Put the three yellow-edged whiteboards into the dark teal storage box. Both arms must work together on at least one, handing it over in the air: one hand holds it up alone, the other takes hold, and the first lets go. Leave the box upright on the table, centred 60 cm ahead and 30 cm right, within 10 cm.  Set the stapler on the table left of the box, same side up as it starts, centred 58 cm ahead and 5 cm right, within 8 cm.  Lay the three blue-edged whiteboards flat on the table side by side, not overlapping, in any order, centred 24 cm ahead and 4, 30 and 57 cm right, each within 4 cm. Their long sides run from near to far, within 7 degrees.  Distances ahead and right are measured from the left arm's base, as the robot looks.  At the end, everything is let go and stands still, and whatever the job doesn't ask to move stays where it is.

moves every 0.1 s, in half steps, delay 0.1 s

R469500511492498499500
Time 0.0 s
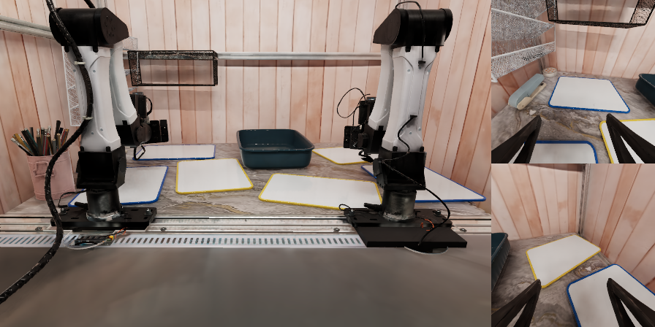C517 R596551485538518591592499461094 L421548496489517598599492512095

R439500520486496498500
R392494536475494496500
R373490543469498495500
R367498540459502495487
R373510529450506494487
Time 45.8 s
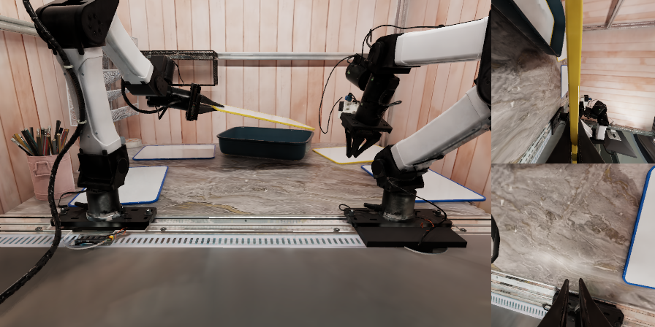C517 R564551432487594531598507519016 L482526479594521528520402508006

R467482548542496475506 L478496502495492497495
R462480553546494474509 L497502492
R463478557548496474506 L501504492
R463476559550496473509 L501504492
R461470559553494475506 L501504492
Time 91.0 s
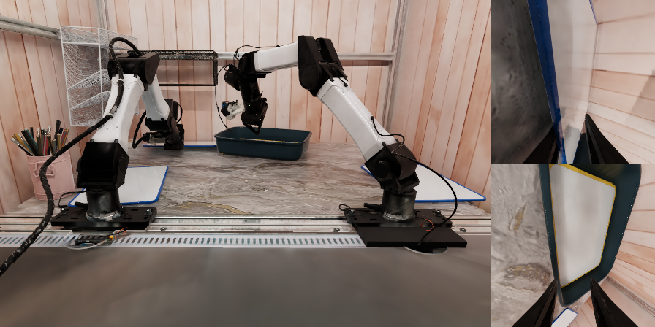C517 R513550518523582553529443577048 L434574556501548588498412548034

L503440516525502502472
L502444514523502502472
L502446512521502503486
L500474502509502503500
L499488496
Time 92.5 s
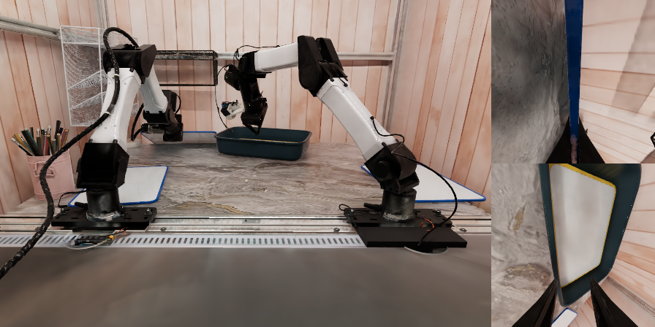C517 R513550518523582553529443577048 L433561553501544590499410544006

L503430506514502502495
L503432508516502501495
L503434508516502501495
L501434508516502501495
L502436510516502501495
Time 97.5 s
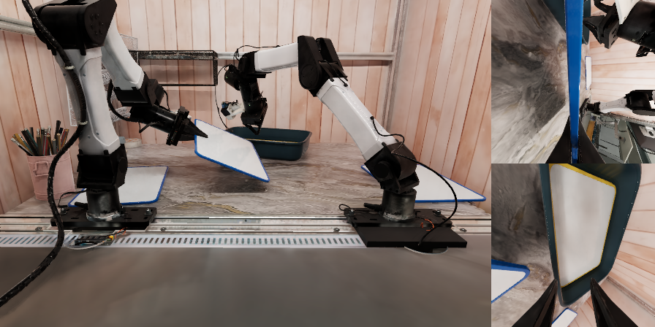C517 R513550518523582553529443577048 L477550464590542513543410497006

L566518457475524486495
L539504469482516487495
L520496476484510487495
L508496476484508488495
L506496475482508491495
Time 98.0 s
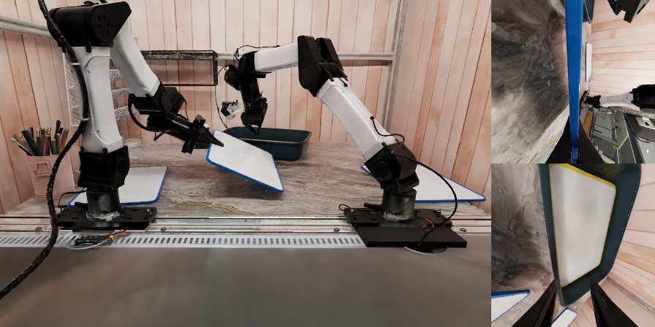C517 R513550518523582553529443577048 L484553462591540505541409497006

L506500473482508491495
L505500471482508491495
L504500473483508493495
L502500477487506494495
L502500486491506495495
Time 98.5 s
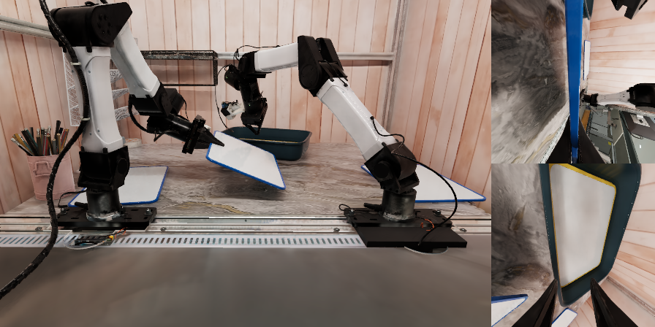C517 R513550518523582553529443577048 L485553460593538501538407501006

L501500492
L501500496
hold
hold
L501498504
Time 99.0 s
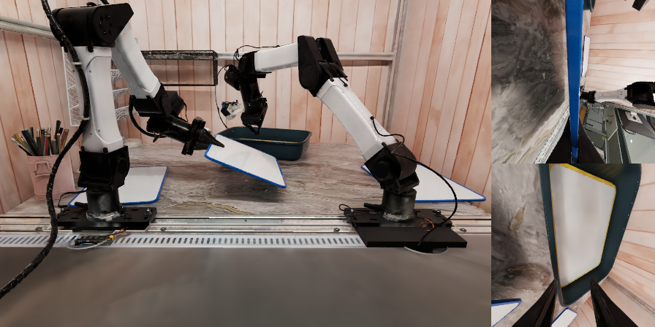C517 R513550518523582553529443577048 L485553458593536498536407504006

L501498504
L501498504
L501498504
L501498504
L501498504
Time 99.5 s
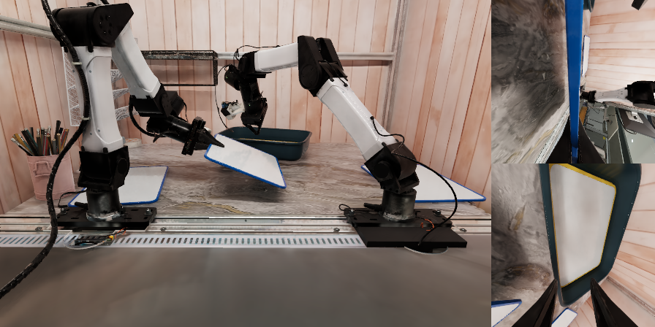C517 R513550518523582553529443577048 L485553459593536498536407503006

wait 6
L506516501
L512534498500498502495
L510546496
L503556495497496505495
L498550498497494505495
L496542501499494504495
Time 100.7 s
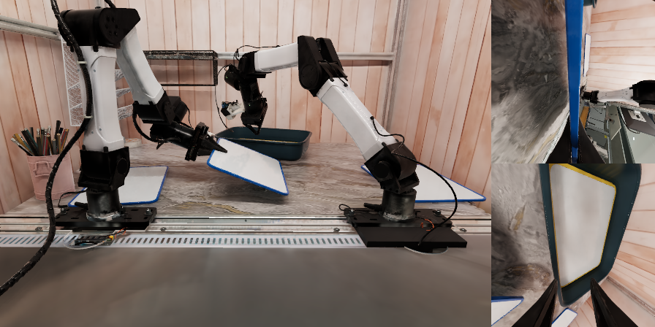C517 R513550518523582553529443577048 L487558459593536497536407501006

L498526498499496506515
L498518498498496511515
L493524497498496527525
L486536498499496543513
L478548500501496555515
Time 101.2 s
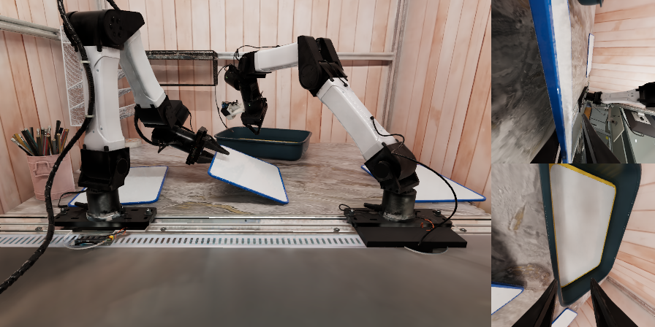C517 R513550518523582553529443577048 L488561459591541497541409501032

L467558495500494561509
L458566493498494563507
L452568492499494565500
L450558494500494559500
L450552492501494555500
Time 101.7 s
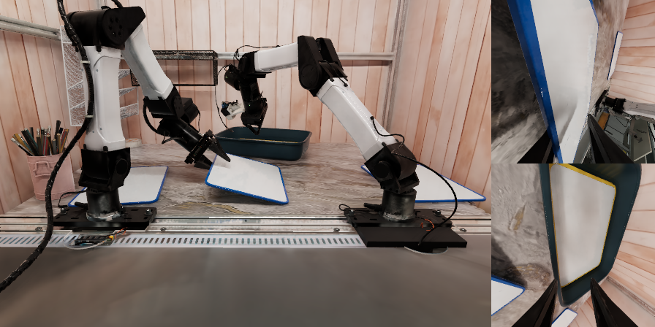C517 R513550518523582553529443577048 L485568459575566498566425499042

L448540492500494547500
L448528492498496539500
L444500495499496529500
L442478495499496520500
L430448495499496516500
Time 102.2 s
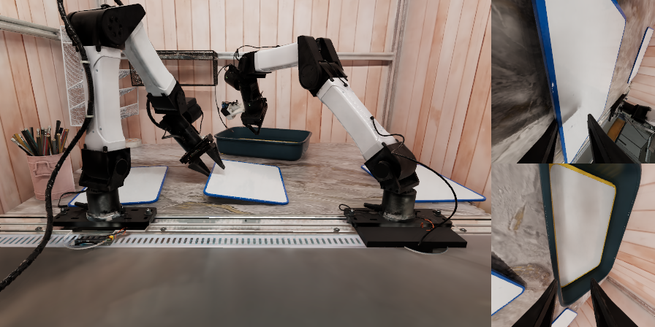C517 R513550518523582553529443577048 L479570459564577498577436499042

L422428495500496514500
L437448488496498513500
L455482473492500513500
L470514464486502514500
L476520467486500512500
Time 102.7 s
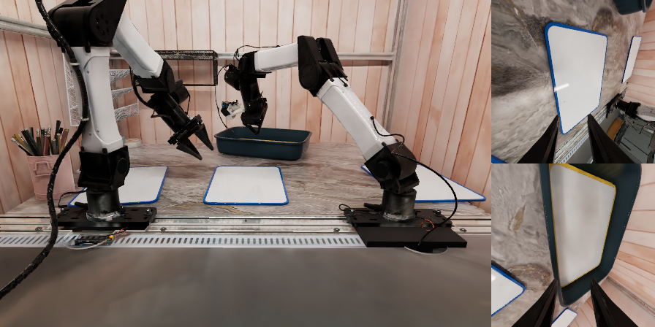C517 R513550518523582553529443577048 L472559461563578502578437497042

L478518477490498512500
L479516481492496512500
L481514485493496509500
L484514490495496509500
L487510492497498507500
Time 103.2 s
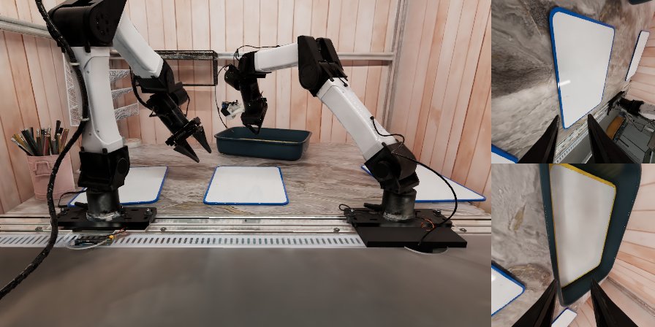C517 R513550518523582553529443577048 L470560459560580499580440499042

L493506495
L496502499
hold
hold
hold
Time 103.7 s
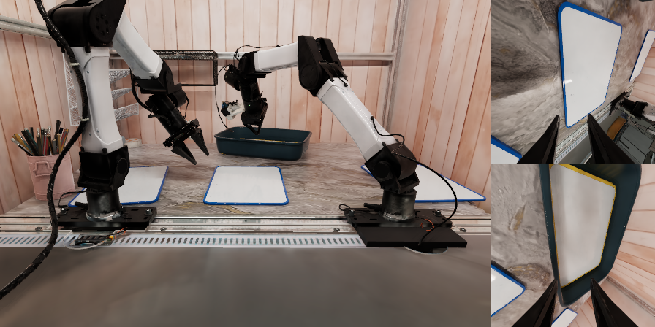C517 R513550518523582553529443577048 L469561458559581498581441500042

hold
L485500517505502507500
L465500534511504516500
L439500561519504531500
L423500584525506542500
L412506594527506552500
L406514591526506557500
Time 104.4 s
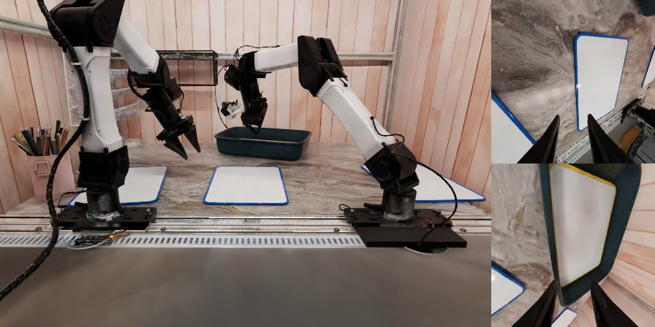C517 R513550518523582553529443577048 L459560469545589509590456493042

L403514587524504561505
L401514589524504561505
L402510593525502563506
L401508598527500562500
L401506600527498562500
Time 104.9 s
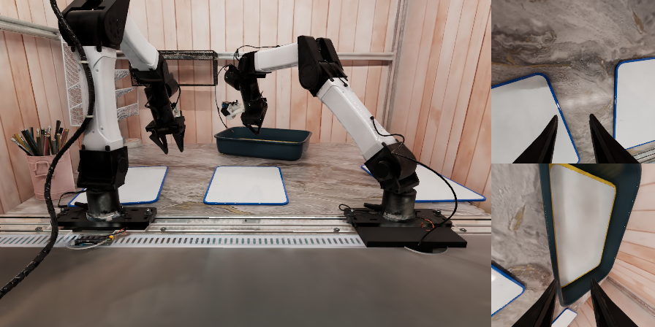C517 R513550518523582553529443577048 L441562483512597522599491487049

L402502604529496562500
L402500605529494564500
L404496605529494566500
L402494607529492566505
L402490607529492566505
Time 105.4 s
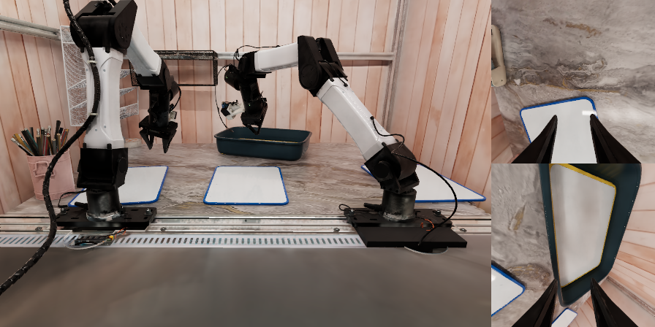C517 R513550518523582553529443577048 L425564498477591534595529489051

L402488607528492568500
L404484605528492570500
L406482603528490570500
L407480601528490570500
L409476598528490572500
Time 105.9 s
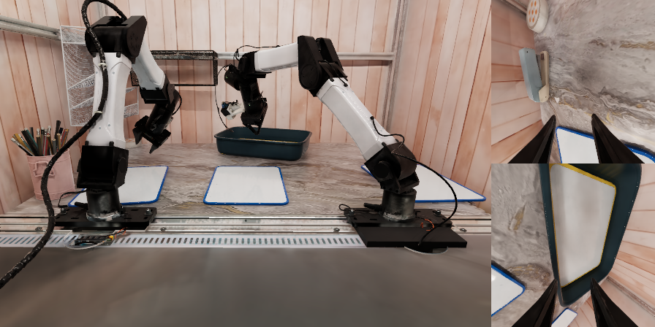C517 R513550518523582553529443577048 L408565513444571542577564494053

L411472596528490572500
L419470588528490568500
L427466583527490562500
L442464568525492551500
L457462558525492540500
